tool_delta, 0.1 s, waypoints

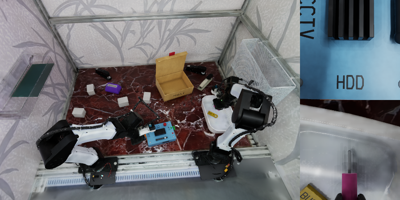R 413 835 516, 0 98 19, 96 -5 26, 14. L -50 843 328, 47 87 13, 25 1 -97, 21. Camera 872, -1 82 57, 100 2 0

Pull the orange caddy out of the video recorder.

R499497500500501499510 L499500499501501500479
